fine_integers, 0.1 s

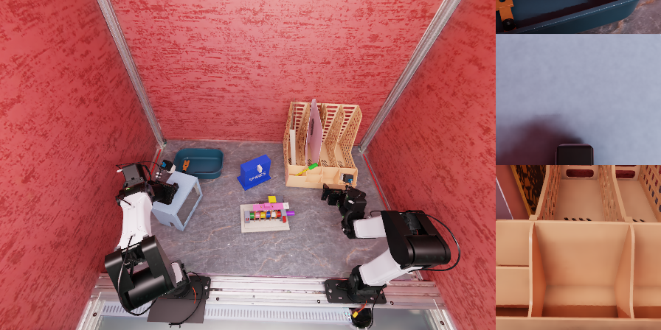R 388 -306 99, 94 -5 -33, -5 -100 1, 89. L 309 375 165, 63 -22 -75, -30 -95 2, 16. Camera -135 86 872, 63 0 -77, 2 -100 2
38773,-30637,9944,25277,-510,17968,8880,30948,37505,16463,27904,-4219,10585,1597

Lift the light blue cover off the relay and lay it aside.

38563,-30462,9898,25323,-530,17888,8880,30961,37551,16460,27929,-4202,10589,382
